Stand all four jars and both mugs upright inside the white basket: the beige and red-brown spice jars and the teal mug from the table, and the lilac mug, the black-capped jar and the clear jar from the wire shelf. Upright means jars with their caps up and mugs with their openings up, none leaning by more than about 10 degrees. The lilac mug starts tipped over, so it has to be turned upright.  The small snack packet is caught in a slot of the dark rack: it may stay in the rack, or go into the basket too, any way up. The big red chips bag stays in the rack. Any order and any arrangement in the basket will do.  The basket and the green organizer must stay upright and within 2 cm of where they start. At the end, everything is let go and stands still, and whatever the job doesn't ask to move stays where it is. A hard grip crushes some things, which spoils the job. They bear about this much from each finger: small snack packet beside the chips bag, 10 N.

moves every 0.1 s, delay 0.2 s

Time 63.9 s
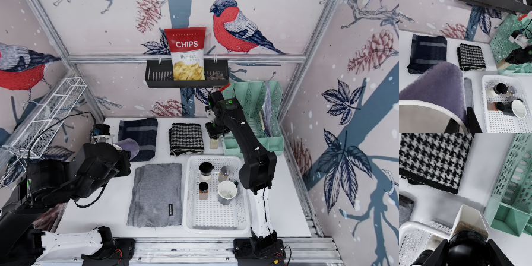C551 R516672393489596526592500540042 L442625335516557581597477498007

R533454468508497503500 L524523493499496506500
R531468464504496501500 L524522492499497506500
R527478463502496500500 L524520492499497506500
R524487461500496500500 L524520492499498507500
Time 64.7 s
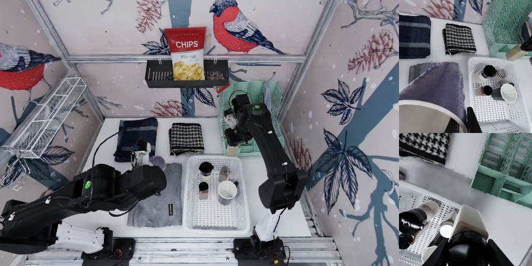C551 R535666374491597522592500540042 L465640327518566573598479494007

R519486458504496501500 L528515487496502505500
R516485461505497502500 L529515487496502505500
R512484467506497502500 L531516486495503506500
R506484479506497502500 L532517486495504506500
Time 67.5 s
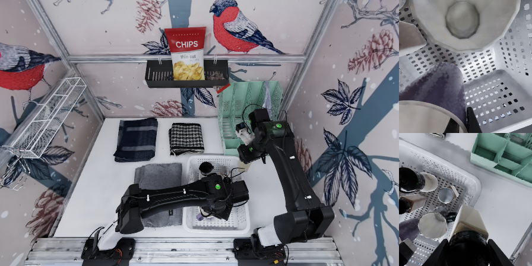C551 R543662356489596524590499543043 L515694311509599506590494457007

L485522499499502510500
L484523499499501511500
L485518500500501510500
L486515500500501510500
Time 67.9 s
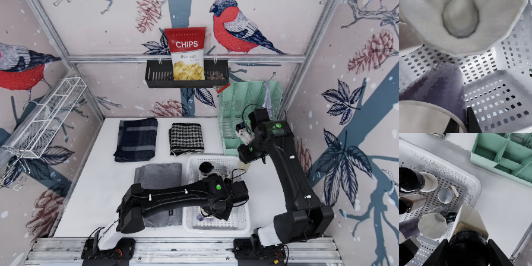C551 R543663356489597524590499543043 L515697311508600504589494456007

L486513500500501510500
L485513500500500510500
L485512500500500510500
L485511500501500510500
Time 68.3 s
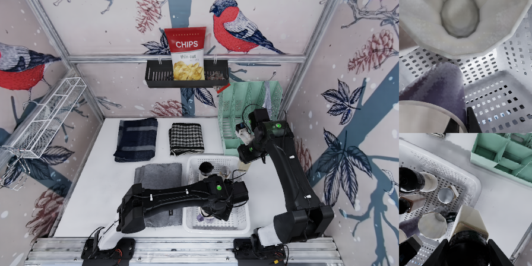C551 R543663356489597524590499543043 L516698311508600504589494455007

L486510501501500509500
L488506501501500507500
L490503501501500505500
L493502501501500503500
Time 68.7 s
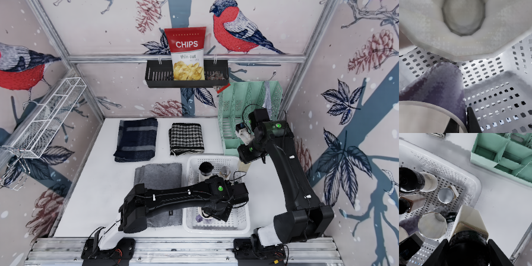C551 R543663356489597524590499543043 L513700311503600504589499455007

L496501500
L498501500
hold
hold
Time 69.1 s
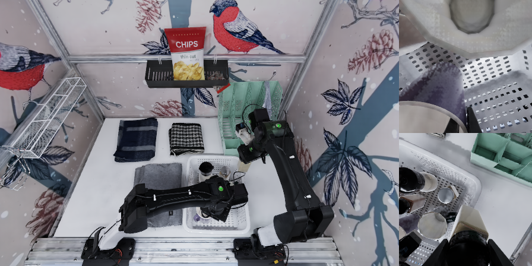C551 R543663356489597524590499543043 L512701311501600505589501455007

hold
L499501499500500500519
L499501500500500500519
L500500499500500500513
L504496500
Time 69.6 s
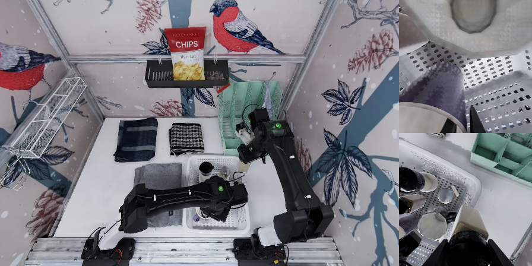C551 R543663356489597524590499543043 L511702311499600505589503455024

L504496500
L504496500
L504496500
L503497500
L502489499
L501481499500500499500
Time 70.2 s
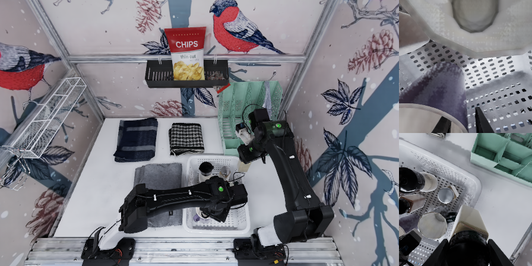C551 R543663356489597524590499543043 L512701311500600505589502455025

L499470497501500496500
L495465495501499495500
R497500492501498500500 L486466495501498495505
R495500483501497500500 L481460497502496492505
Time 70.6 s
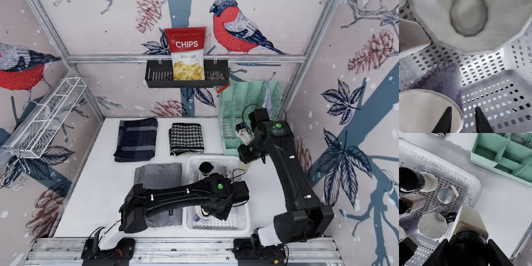C551 R543663356489597524590499543043 L513696312502600506589500455025

R491498470503495501500 L471461501502493493514
R488493460505494502500 L463468505501491497511
R486488456508493503500 L460477510500490500517
R485488457509493504500 L456484513500489502512
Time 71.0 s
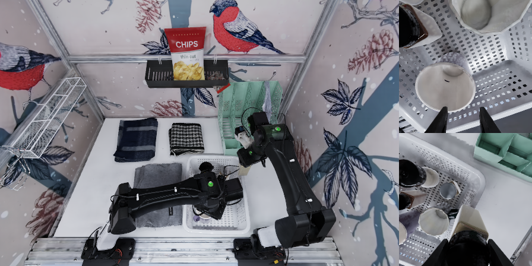C551 R541663348488596525588499547043 L504685311507600507591497459043

R486491457509493505500 L453488513500489502516
R486493458508493505500 L453488511501491501510
R487494458508494506500 L453487511501492499515
R487496459508494507500 L455489512502493498510
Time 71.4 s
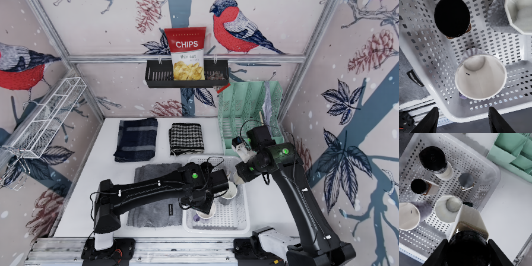C551 R536659334481592533583497555043 L490682315502600507595500469063

R490501458506496507500 L456491513502494497513
R491504459505497507500 L457492513503495496508
R493508460503498507500 L459492513503496496510
R495512462501499507500 L460491513503496495506
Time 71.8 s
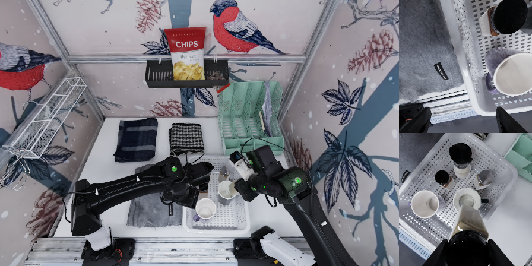C551 R532659319470588537577499564043 L475680319501600507597500477079

R497520467499502505500 L460491513503496496506
R497525473498504503500 L459491512502497496500
R497532485496506500500 L460491510502497497500
R497537497495509497500 L461491508502497497500
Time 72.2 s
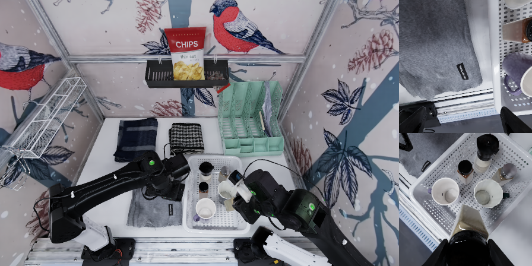C551 R529664307463587533571503571043 L463678323503600509599498483085

R497538509495510495500 L471494504
R492536513496506496500 L479496500
R488535518495504495500 L490499497
R485535517494500495500 L495501496
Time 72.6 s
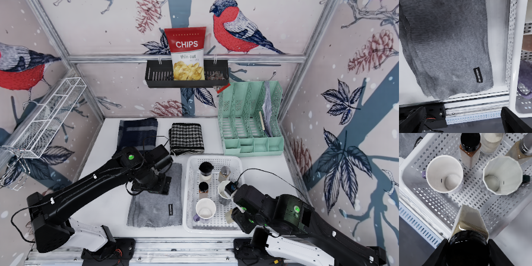C551 R530677306473592528576502565043 L453675327505599512599497487085

R486523513497497498500 L496501496
R487520510498496500500 L497501496
R489518509499496500500 L497501496
R491520508498497499500 L498500497
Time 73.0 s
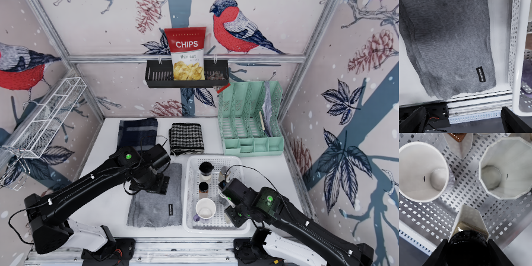C551 R528687310482596521578501563043 L453675327504599511599497486085

R492518507498497498500 L499499498
R493515505
R495512504500498501500
R496511503
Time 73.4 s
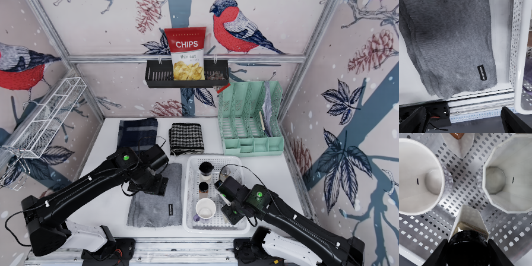C551 R526694312486597518577500564043 L452675326505599511599496485085

R497511502499499500500
R497512501
R498509500
R499509500
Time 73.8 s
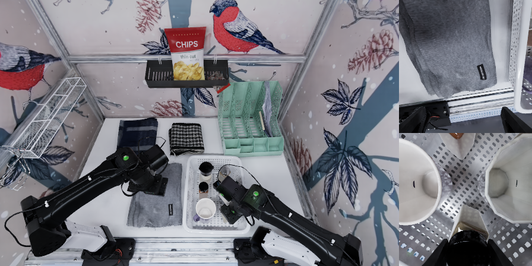C551 R526696313486598517577500564043 L452675325505599510599496485085

R499508500
R499507499
R499505499
R499504499
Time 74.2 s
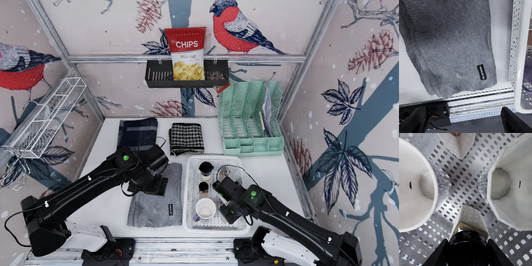C551 R526698314486598517577500564043 L452675326506599511599496485085

R500503498
R500504498
R500504498
R500502498
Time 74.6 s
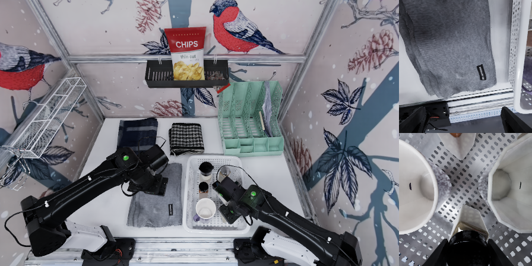C551 R525698314486597518577500564043 L452675326506599511599496485085

R500502498
R500502498
R500502498
R500502499
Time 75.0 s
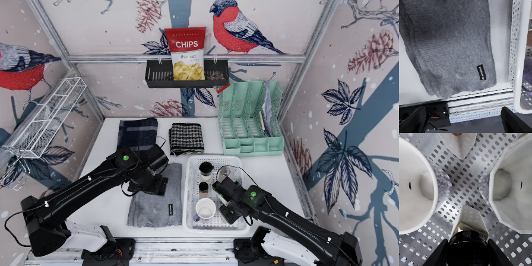C551 R525698314485597518577500564043 L452675326506599511599496485085

R500502499
R500502499
R500502499
R500502499
R500502499
R500502499499500500519
R500502499499500500519
R501500499499500499513
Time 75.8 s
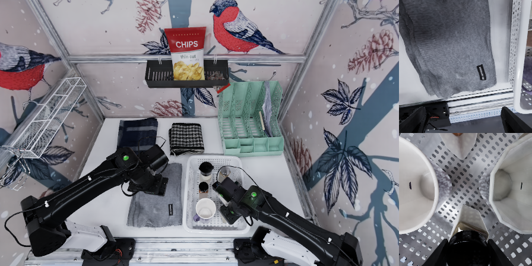C551 R525699313485597517576501565054 L452675326506599511599496485085

R501496501
R501495502
R501495502
R501495502
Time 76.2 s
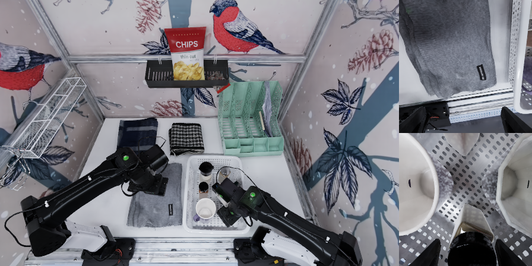C551 R525700313485598516576501565061 L452675326506599511599496485085

R501496502
R502489500
R503482499
R505469498501501500500
R508461497500502499500
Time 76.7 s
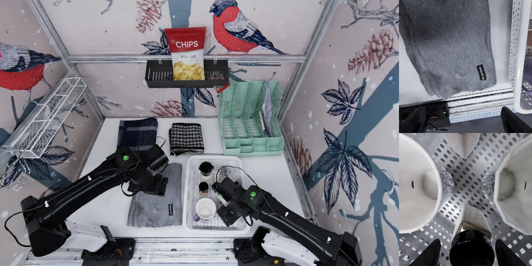C551 R525697313484597516576501565061 L452675326506599511599496485085

R516461500501507499505
R522464503501512499505
R529473508501518499512
R531476512501522499510
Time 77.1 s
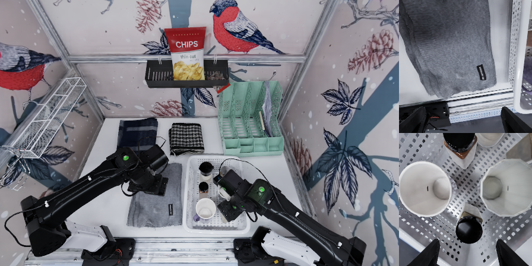C551 R526683315482596520579502561065 L452675326506599511599496485085

R532479516501523500514
R530480519502523500510
R527481519502521500508
R524482518502518500500
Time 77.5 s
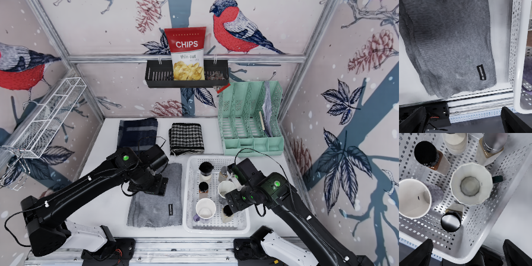C551 R537673322487595528593502536084 L452675326506599511599496485085

R518487513501513500500
R512492508501508500500
R505498502
hold
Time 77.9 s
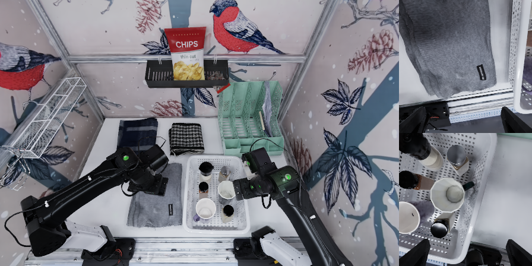C551 R542669327490594531598503522086 L452675326506599511599496485085

hold
hold
hold
hold
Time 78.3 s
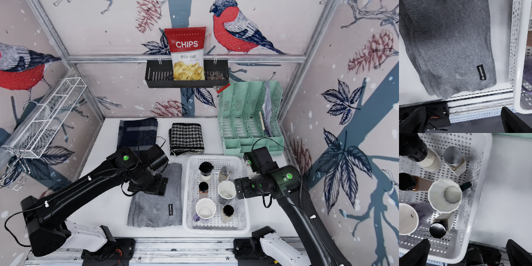C551 R543669327491595531598502521086 L452675326506599511599496485085

hold
hold
hold
hold
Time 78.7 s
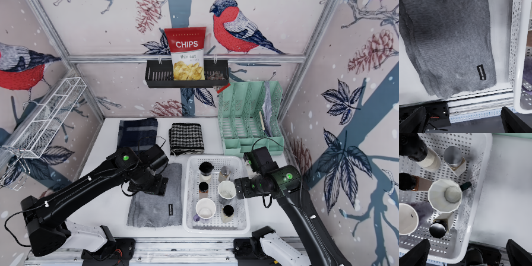C551 R543669327491595531598502521086 L452675326506599511599496485085

hold
hold
hold
hold
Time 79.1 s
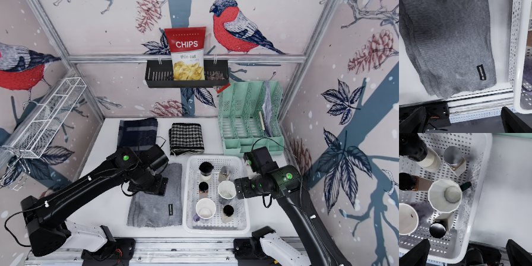C551 R543669327491595531598502521086 L452675326506599511599496485085

hold
hold
hold
hold
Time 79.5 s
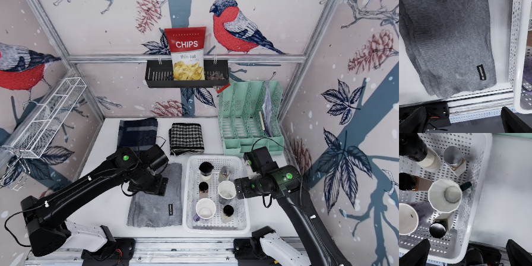C551 R543669327491595531598502521086 L452675326506599511599496485085

done
